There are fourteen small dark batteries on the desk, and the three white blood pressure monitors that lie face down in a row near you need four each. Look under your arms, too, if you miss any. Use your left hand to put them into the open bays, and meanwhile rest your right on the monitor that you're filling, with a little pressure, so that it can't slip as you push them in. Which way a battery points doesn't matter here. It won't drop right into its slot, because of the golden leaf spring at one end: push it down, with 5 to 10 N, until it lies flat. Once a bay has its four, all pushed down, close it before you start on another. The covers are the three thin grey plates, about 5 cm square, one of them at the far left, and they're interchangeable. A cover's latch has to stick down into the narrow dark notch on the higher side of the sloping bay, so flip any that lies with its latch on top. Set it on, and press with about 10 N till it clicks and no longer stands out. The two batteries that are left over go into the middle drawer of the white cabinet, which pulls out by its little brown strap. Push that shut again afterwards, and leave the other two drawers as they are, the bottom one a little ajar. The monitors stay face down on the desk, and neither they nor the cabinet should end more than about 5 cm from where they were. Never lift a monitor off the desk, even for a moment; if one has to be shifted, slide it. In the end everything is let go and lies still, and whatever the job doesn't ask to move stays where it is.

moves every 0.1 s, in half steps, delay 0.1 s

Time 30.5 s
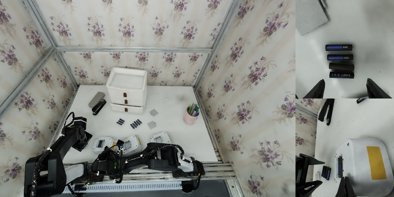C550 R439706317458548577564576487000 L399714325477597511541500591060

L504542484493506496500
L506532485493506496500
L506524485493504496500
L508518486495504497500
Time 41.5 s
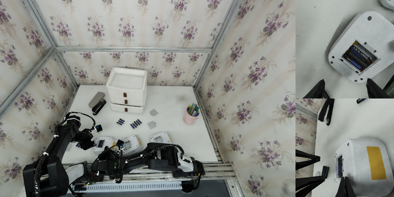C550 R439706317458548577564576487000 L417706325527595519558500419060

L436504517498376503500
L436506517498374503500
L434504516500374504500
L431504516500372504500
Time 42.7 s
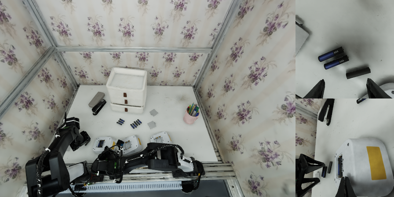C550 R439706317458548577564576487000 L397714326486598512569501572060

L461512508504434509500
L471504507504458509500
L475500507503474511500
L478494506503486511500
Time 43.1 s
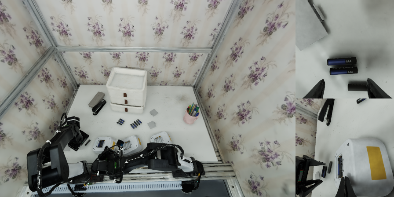C550 R439706317458548577564576487000 L394716326483598507545501589060

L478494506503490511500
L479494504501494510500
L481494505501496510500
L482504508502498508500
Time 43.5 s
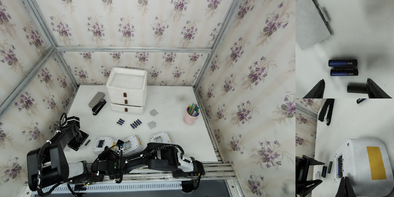C550 R439706317458548577564576487000 L393716326481598507541501591060

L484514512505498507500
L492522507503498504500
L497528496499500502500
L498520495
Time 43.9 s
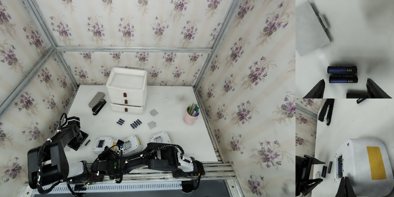C550 R439706317458548577564576487000 L392718327479597508540501591060

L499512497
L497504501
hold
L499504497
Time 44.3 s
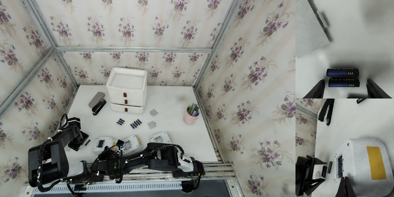C550 R439706317458548577564576487000 L391720327478597508540501591060

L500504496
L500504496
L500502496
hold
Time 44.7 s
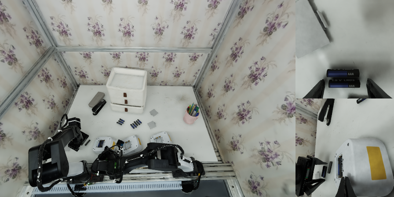C550 R439706317458548577564576487000 L391720327478597508540501592060

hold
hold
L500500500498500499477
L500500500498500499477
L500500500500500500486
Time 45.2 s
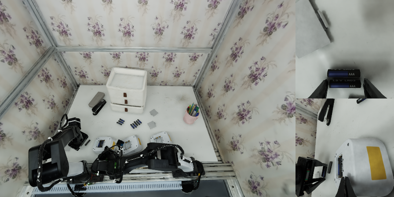C550 R439706317458548577564576487000 L391720327478597508540502592048

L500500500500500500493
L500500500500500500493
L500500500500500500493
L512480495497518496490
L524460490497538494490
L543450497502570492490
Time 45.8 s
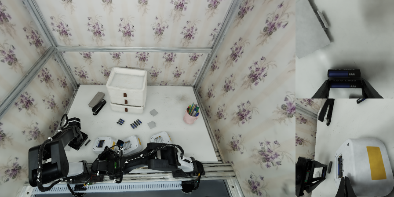C550 R439706317458548577564576487000 L392720326479597507543503590044

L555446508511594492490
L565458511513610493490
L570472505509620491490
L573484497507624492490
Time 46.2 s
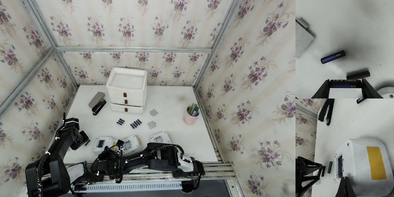C550 R439706317458548577564576487000 L397712326485597519575498566044

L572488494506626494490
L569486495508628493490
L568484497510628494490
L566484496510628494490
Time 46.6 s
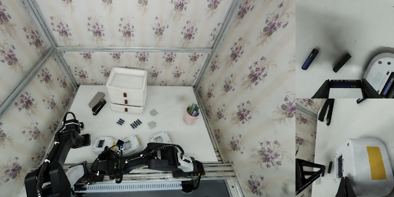C550 R439706317458548577564576487000 L405711325500597524599496514044

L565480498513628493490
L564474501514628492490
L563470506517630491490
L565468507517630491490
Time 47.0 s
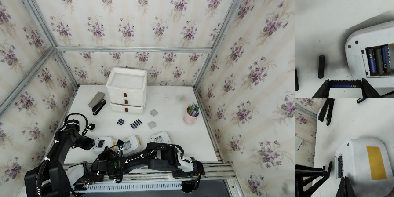C550 R439706317458548577564576487000 L412711323516597519590494456044

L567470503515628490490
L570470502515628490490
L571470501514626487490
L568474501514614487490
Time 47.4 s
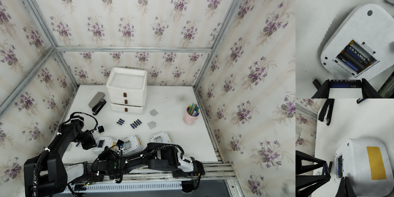C550 R439706317458548577564576487000 L420708324526596509547495412044

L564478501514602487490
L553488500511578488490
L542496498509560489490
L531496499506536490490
